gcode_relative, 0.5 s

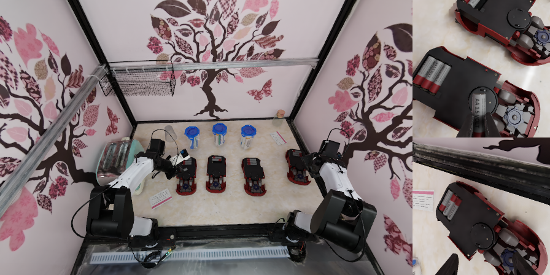R 271 -457 131, 50 -28 -82, -85 -33 -40, 55. L 277 183 119, 23 -54 -81, -89 -45 4, 13. Camera -150 49 860, 65 0 -76, -3 -100 -3

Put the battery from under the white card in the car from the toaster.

T1 G91 G1 X0.0 Y0.0 Z0.0 A0.0 B0.0 C0.0 S55.1
T2 G91 G1 X53.6 Y-120.6 Z-6.4 A2.2 B1.5 C-22.6 S0.0
